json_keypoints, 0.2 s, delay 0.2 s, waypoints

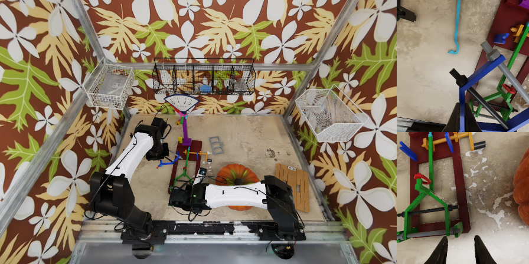R 160 76 107, 59 1 -81, -22 -96 -17, 32. L 293 254 162, 12 2 -99, 21 -98 0, 6. Camera -118 66 881, 63 0 -78, 0 -100 0
{"right": {"points": [88.7, 74.5, 203.3, 165.5, 100.6, 111.2, 154.2, 50.5, 102.3]}, "left": {"points": [277.8, 251.1, 281.3, 295.5, 241.5, 162.3, 290.1, 266.6, 162.2]}}

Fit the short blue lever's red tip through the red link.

{"right": {"points": [87.9, 73.7, 202.2, 164.8, 100.1, 110.1, 153.9, 49.1, 101.5]}, "left": {"points": [284.7, 200.6, 279.7, 308.8, 201.9, 161.7, 298.8, 219.2, 161.6]}}
